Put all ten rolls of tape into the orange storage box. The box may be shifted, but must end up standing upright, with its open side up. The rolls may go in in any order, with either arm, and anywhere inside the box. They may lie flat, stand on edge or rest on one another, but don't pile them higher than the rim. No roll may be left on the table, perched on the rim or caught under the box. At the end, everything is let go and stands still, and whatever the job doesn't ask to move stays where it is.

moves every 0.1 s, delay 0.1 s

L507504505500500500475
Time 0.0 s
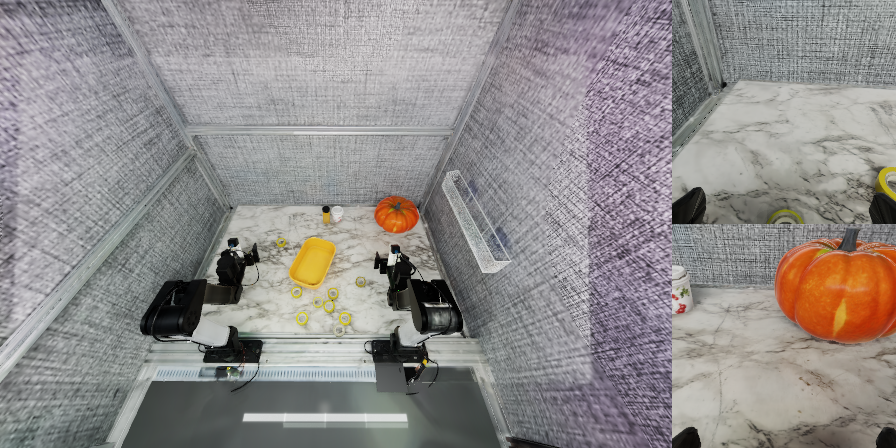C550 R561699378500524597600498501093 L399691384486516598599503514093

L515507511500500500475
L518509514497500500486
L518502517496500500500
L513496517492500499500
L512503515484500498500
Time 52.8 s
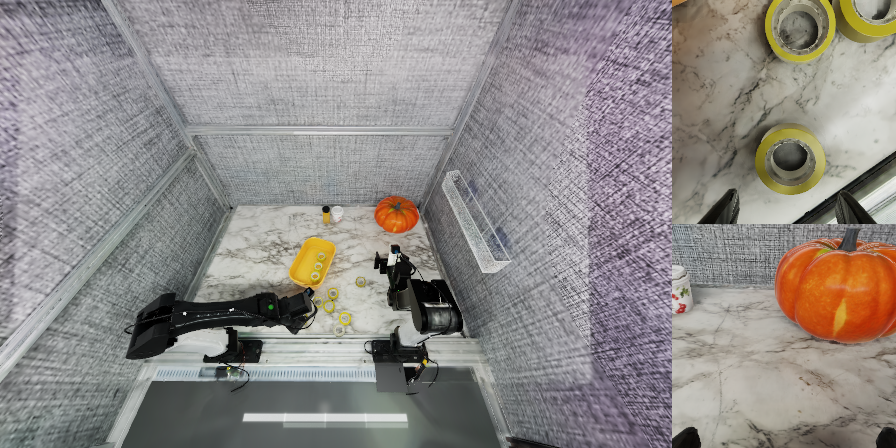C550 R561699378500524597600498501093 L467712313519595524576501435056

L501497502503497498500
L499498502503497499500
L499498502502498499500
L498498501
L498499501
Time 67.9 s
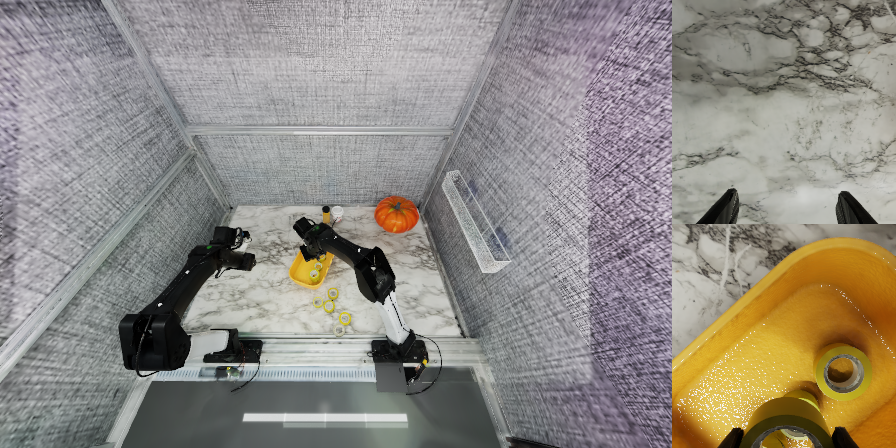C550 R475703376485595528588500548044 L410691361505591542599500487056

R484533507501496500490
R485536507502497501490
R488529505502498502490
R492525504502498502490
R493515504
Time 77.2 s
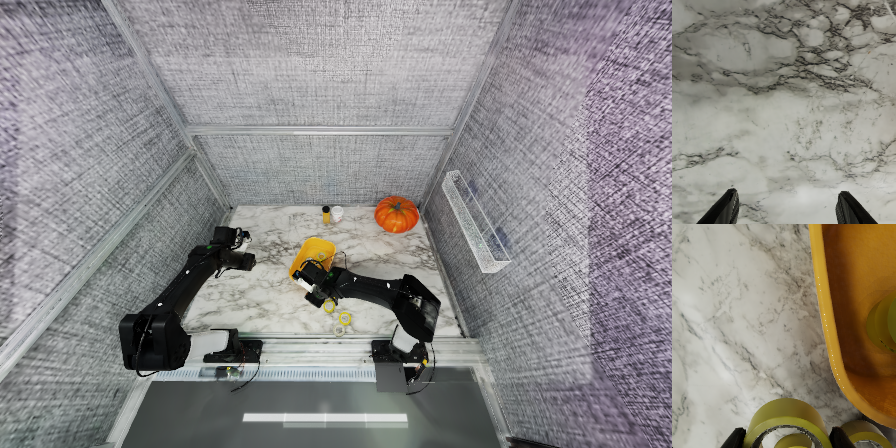C550 R478703332467592519550500586042 L410691361505591542599500487056

R481478547498492494490
R482501546496492492490
R483509540496491493490
R485508531496491496490
R485506527497492498490
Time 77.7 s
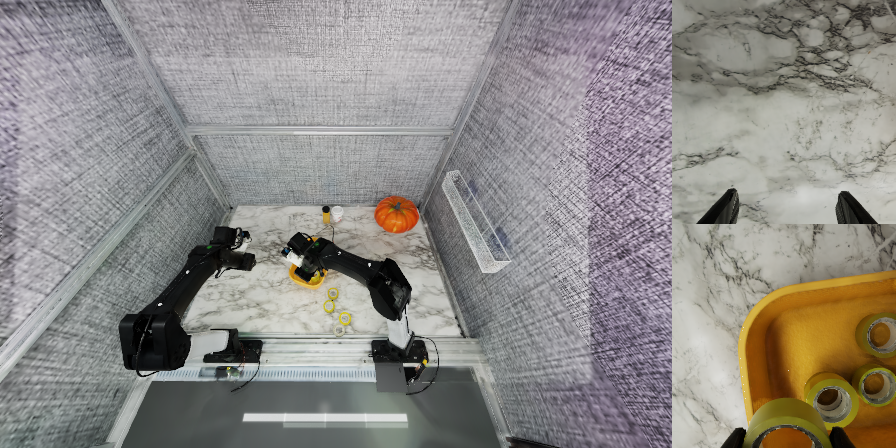C550 R468697352470594517547499588042 L410691361505591542599500487056

R487509522498493499490
R489513519499493499490
R492522515499494499490
R492528516499494500490
R493533513500496501490
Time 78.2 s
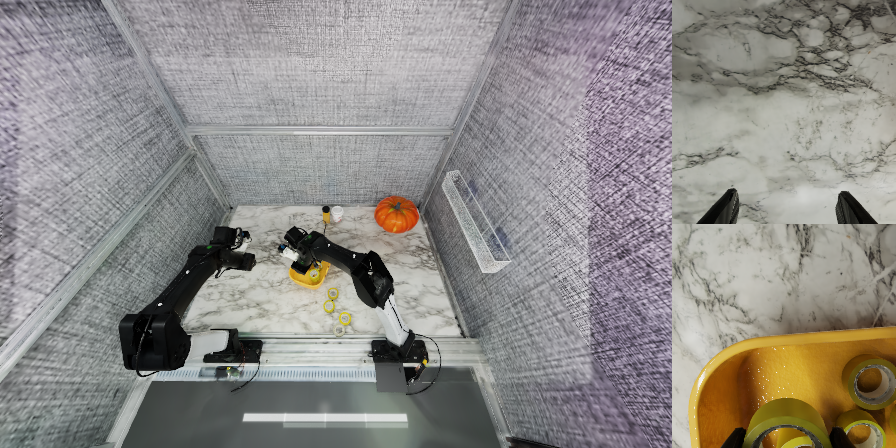C550 R463705361472595513542500591042 L410691361505591542599500487056

R493536511501496503490
R495530507501497503490
R496526504501497503490
R496514505501498503490
R497505504501498503490
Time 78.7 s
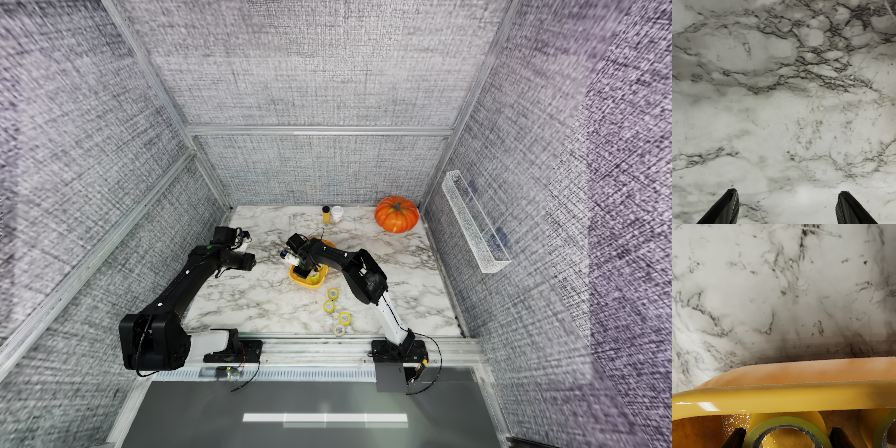C550 R462718363473595512540500592042 L410691361505591542599500487056

R497500504501498502490
R499500503
hold
hold
hold
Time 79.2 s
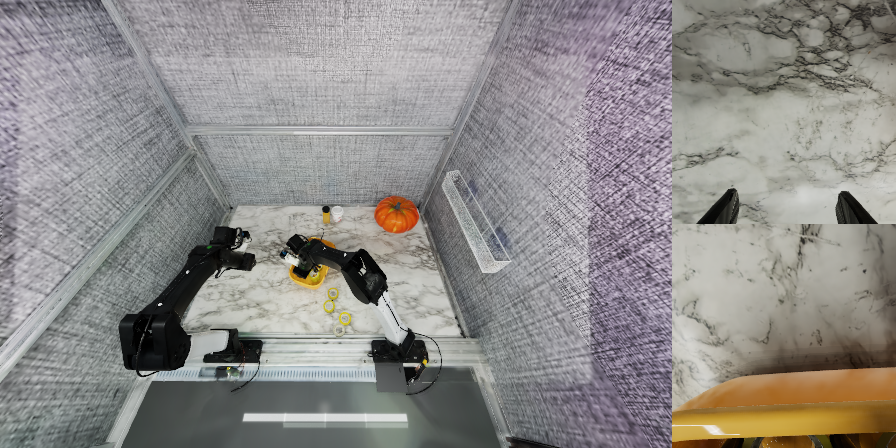C550 R461719363471595513539499592042 L410691361505591542599500487056

hold
hold
hold
hold
hold
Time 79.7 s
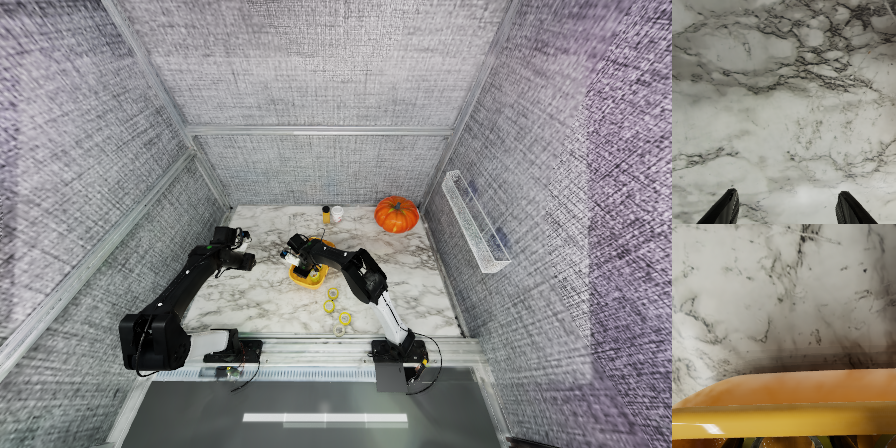C550 R462719364471595512538500592042 L410691361505591542599500487056

hold
hold
R499499500500500501514
R499499500500500501509
R500499500500500500506
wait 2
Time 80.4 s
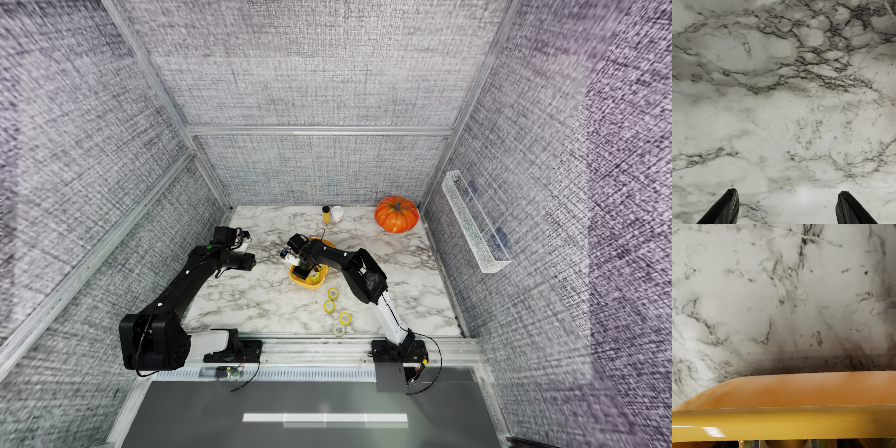C550 R461719364470595512538500593051 L410691361505591542599500487056

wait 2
R503480497501501501500
R505459494502501503500
R513440485502508503500
R519423477503515504500
R529429465503525504500
R538448455500532501500
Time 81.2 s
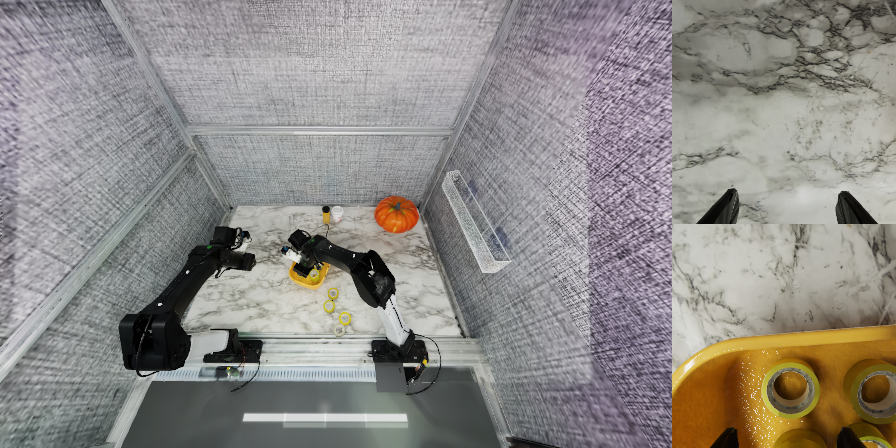C550 R465705361469594516545500589051 L410691361505591542599500487056

R544480448498537498500
R546500450497540497500
R548514453498542498500
R545517457501542499500
R538516465503536501500
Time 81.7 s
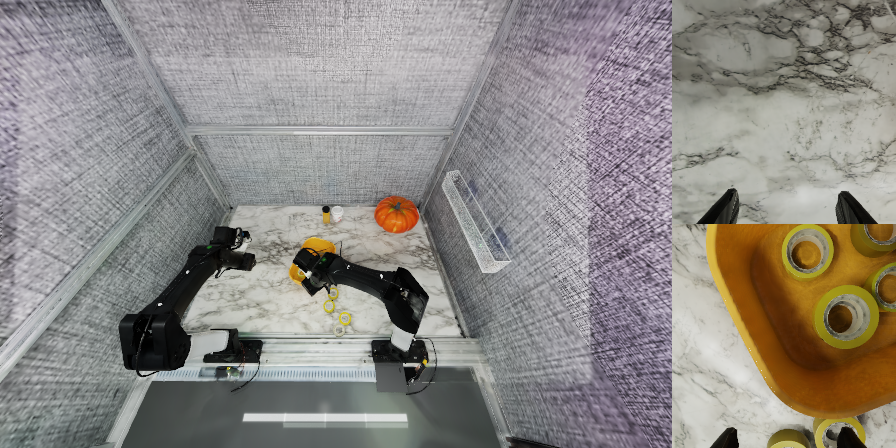C550 R482702338481596521575500566051 L410691361505591542599500487056

R531514472505531503500
R524512481506522504500
R519511486506515504500
R511509493506510504500
R506508498506507504500
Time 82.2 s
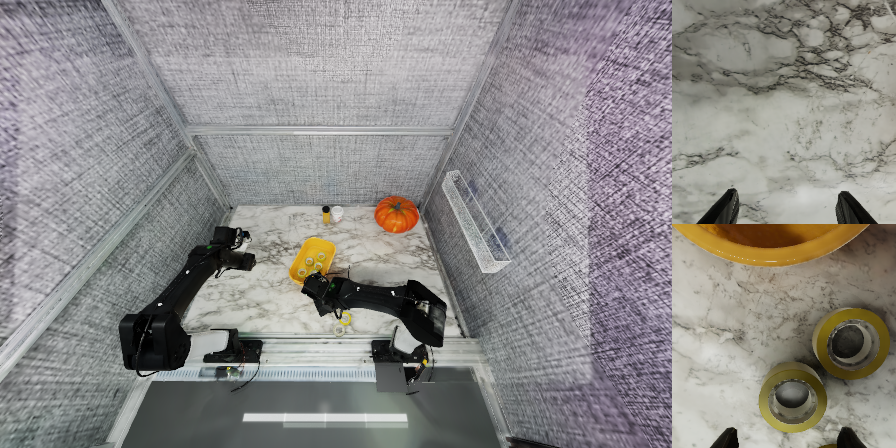C550 R495712324490596525590498544051 L410691361505591542599500487056

R501502502506505504500
R499497504506504504500
R498493505506503504500
R500493504505502503500
R501493503505502502500
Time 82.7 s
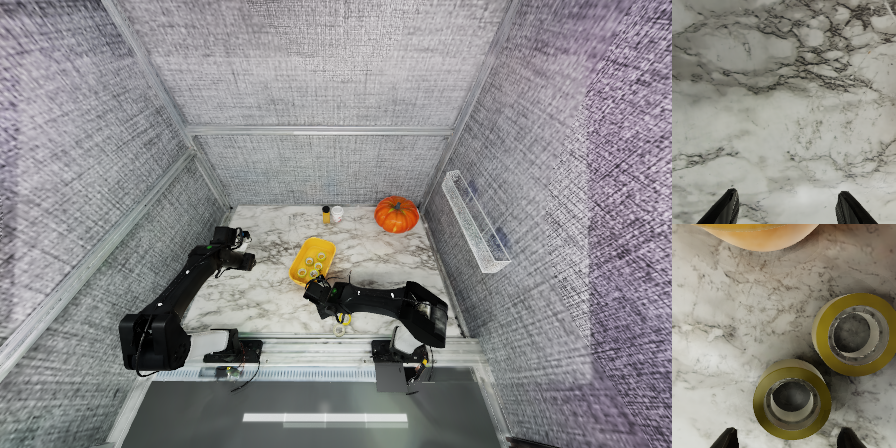C550 R495715323489596526591499541051 L410691361505591542599500487056

R502493503505502502500
R501494503504502501500
R502497503
R501499502
hold
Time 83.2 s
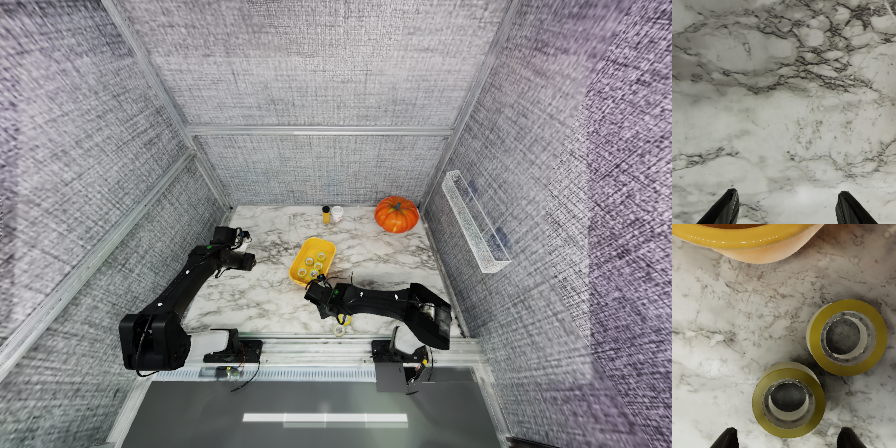C550 R495713324488595530592499539051 L410691361505591542599500487056

hold
hold
hold
R498511502500499500518
R497521505500499500518
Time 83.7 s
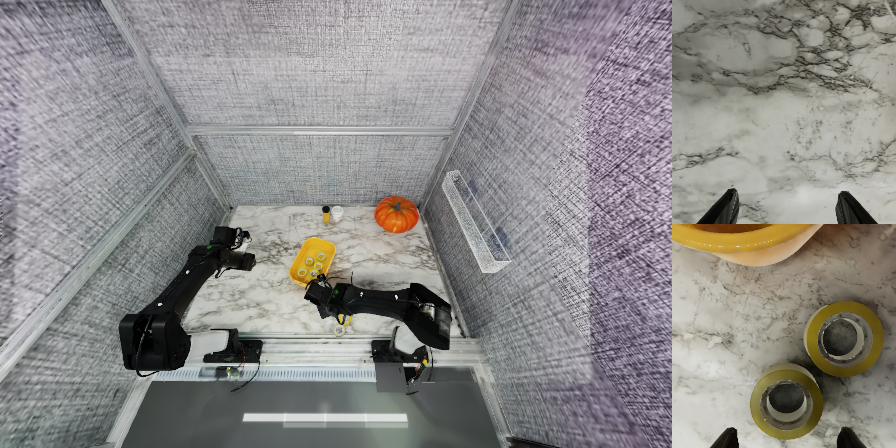C550 R495713324488594531592499539055 L410691361505591542599500487056

R497527505500499500510
R497528505
R496521504
R496514504
R497510503
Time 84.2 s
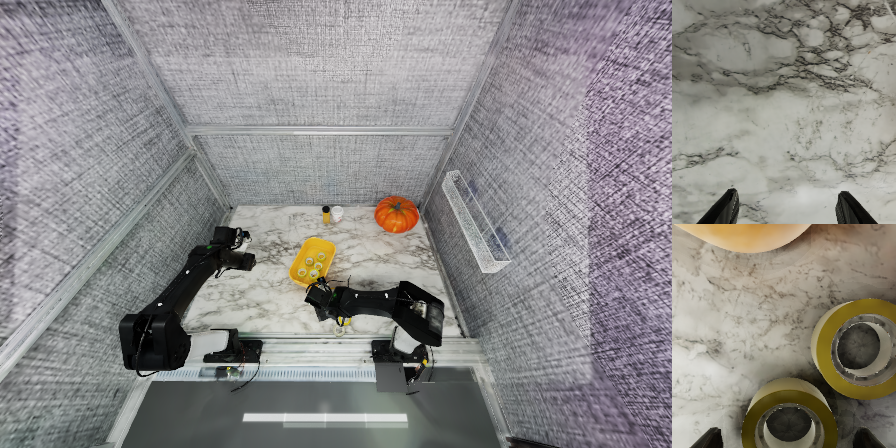C550 R495720324488594531592499539068 L410691361505591542599500487056

R499508502
R500507502
R502507501
R502508501498499498500
R502508501498499498500
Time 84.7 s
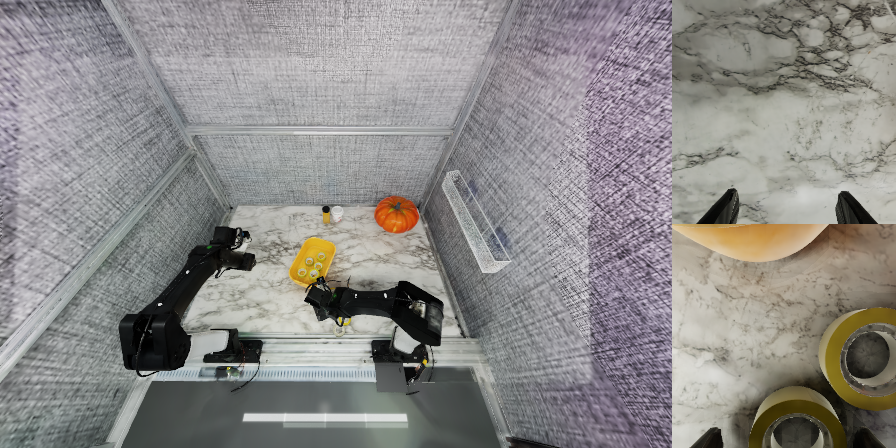C550 R494720325486594532592500539068 L410691361505591542599500487056

R502506500
R501503499
hold
hold
hold
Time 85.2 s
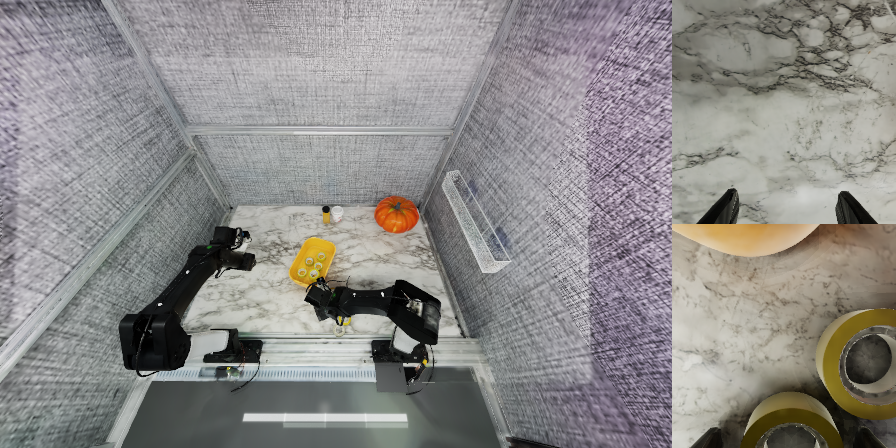C550 R494722325488594531592499540068 L410691361505591542599500487056

hold
hold
hold
R500500500500500499466
R500500500500500500466
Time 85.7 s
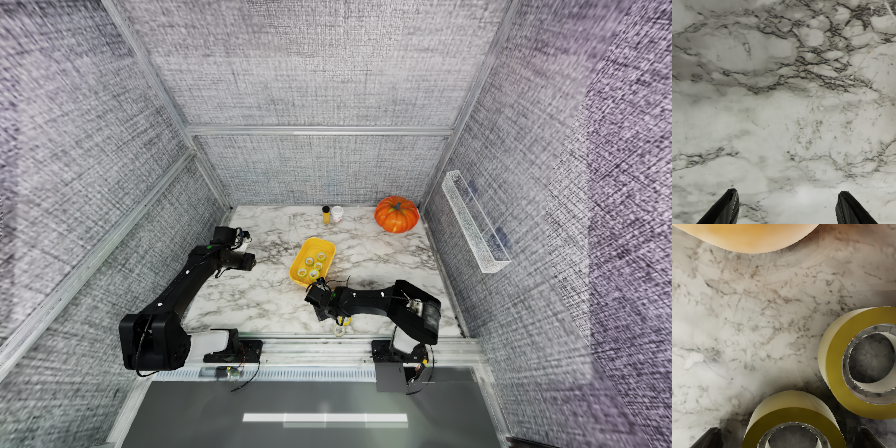C550 R494722325487595530592500540060 L410691361505591542599500487056

R500500500500500499482
R500500501500500500487
R500500501501500500487
R500500500500500500487
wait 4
R499483502501500501490
R498465503502500503490
R497449506502499503490
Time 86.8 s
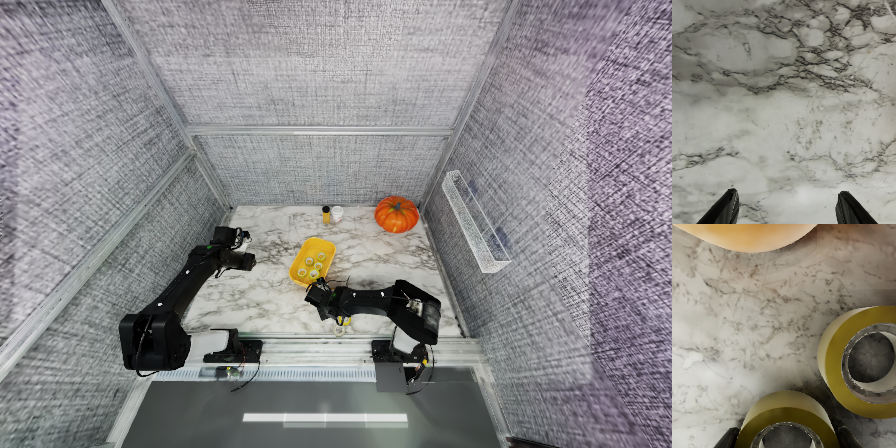C550 R495722325488595530592499540048 L410691361505591542599500487056

R494437509503498505490
R492436522502495503490
R494441530500492499490
R491458545499489497490
R486476553498486495490
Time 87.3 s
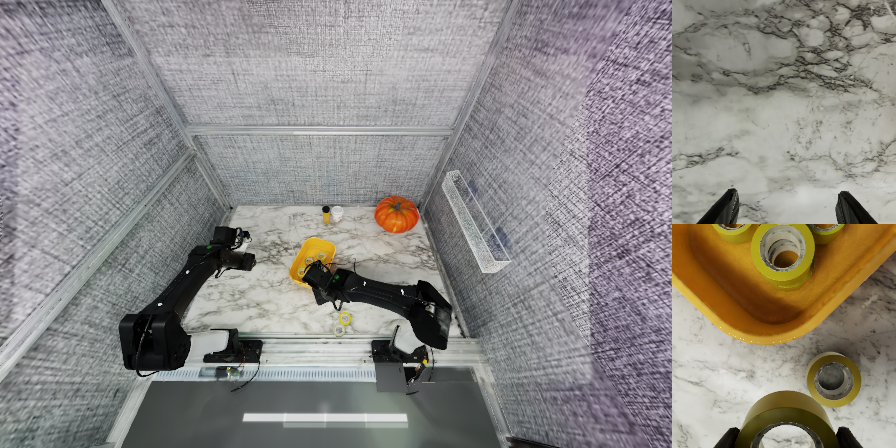C550 R490699335482593533591503542048 L410691361505591542599500487056

R483500558497483494490
R479511561497482495490
R475514563498481498490
R471513565499481500490
R471511561500482501490
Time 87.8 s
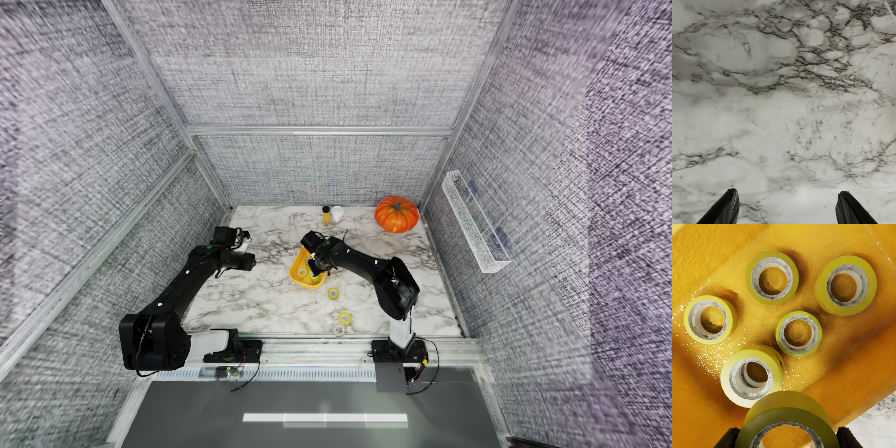C550 R484702363484595527584499553048 L410691361505591542599500487056

R473510555500483502490
R478511544500486502490
R482511536500489502490
R485512527499491501490
R486513522499493501490
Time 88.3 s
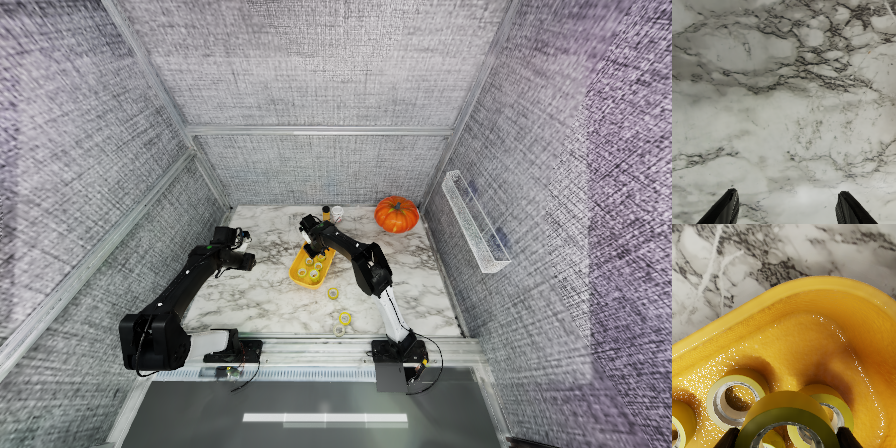C550 R476709385480595525576498565048 L410691361505591542599500487056

R489515516499495501490
R491516512499497501490
R493516508499498502490
R492514507500498503490
R493508506500498503490
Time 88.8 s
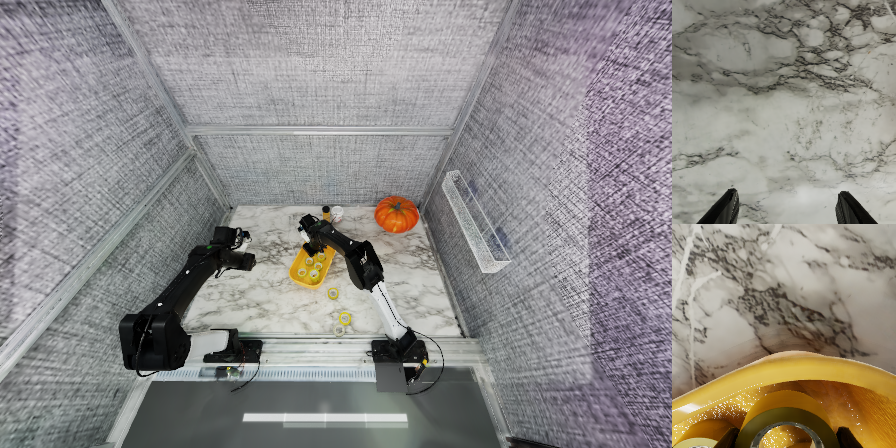C550 R474717391481595523573498568048 L410691361505591542599500487056

R494507504
R495508502
R496508501
R496508501
R496508501
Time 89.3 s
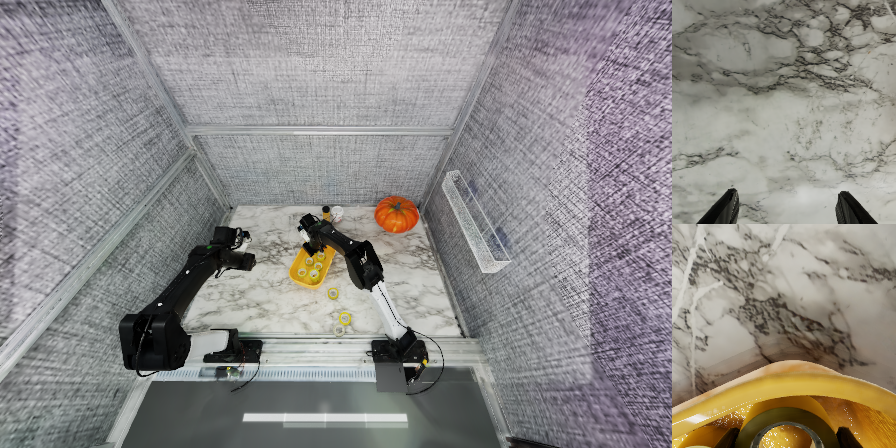C550 R473717392479595524573499569048 L410691361505591542599500487056

R497507501
R498504500
R497493501
R497491501
R497491501
